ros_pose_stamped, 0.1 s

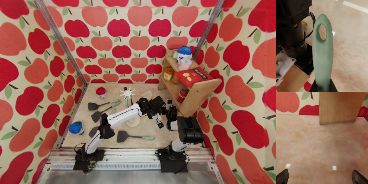R 379 -308 98, 95 3 -32, 2 -100 -2, 91. L 241 -198 196, 25 -43 -87, -26 83 -49, 15. Camera -129 -48 903, 64 -1 -77, -1 -100 0
right_pose: {position: {x: 0.3794, y: -0.3079, z: 0.0984}, orientation: {x: -0.812, y: -0.005, z: -0.583, w: 0.013}}
right_gripper: {position: 0.0911}
left_pose: {position: {x: 0.2407, y: -0.1981, z: 0.1964}, orientation: {x: -0.159, y: 0.953, z: -0.240, w: 0.089}}
left_gripper: {position: 0.0148}

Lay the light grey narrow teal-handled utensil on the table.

right_pose: {position: {x: 0.3794, y: -0.3076, z: 0.0985}, orientation: {x: -0.812, y: -0.006, z: -0.583, w: 0.013}}
right_gripper: {position: 0.0912}
left_pose: {position: {x: 0.2408, y: -0.1821, z: 0.1297}, orientation: {x: -0.139, y: 0.977, z: -0.148, w: 0.060}}
left_gripper: {position: 0.0000}
